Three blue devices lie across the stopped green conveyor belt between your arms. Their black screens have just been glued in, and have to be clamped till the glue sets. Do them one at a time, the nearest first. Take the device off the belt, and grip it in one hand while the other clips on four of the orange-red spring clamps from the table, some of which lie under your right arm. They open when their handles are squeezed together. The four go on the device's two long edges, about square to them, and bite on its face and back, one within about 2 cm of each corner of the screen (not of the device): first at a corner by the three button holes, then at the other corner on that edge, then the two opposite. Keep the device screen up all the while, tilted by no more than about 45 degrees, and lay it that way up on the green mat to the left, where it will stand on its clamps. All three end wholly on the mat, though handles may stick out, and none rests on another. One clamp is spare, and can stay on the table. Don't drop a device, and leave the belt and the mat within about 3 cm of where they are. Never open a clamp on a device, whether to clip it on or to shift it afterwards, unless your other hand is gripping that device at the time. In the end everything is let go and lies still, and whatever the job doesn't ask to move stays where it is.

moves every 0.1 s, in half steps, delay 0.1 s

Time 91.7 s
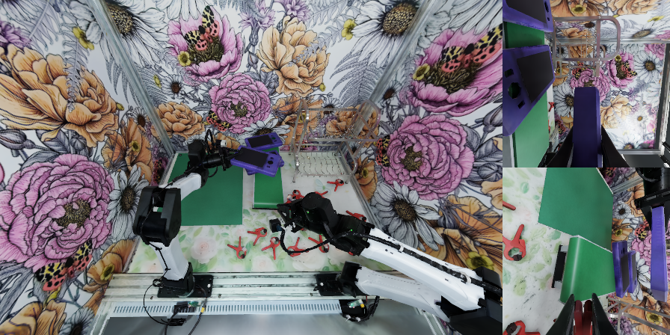C550 R524646323441556559488423562018 L490631381595500532500400499022

R417428495544474523490
R428432496538478523490
R423430498541474526490
R418422500544472530490
R409420505549466532490
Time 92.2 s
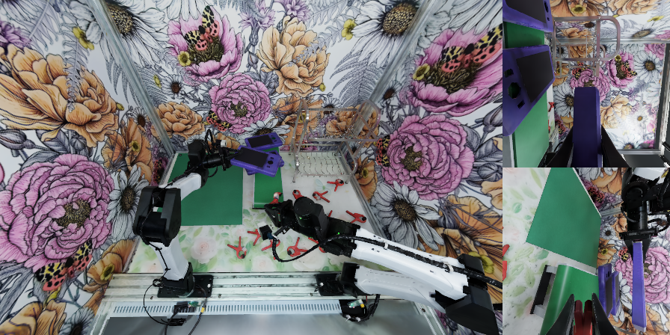C550 R513643322432545558485414549018 L490631381595500532500400499022

R409420505553462533490
R434422502543470531490
R445418507547470533490
R453414513549472534490
R463424515541476531490
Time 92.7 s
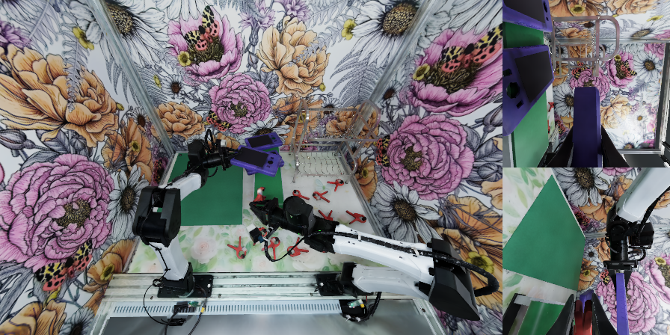C550 R498641323417527550486405528018 L490630381595500532500400499022

R470432514544476530490
R476430511547474528490
R480432511545476528490
R491436507538482523490
R498436499528486521490
